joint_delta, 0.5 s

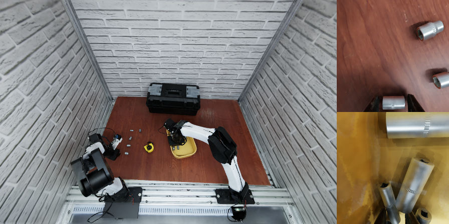R joints 46 126 95 -52 -2 31, 304 21 19, 5 10 -99, 27 -96 -8, 22. L joints 35 84 37 -32 17 55, 235 405 20, 31 -14 -94, -38 -92 1, 36. Camera -113 66 891, 63 0 -78, 1 -100 1

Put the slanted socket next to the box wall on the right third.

R500500500501501501481 L500500500500500500501
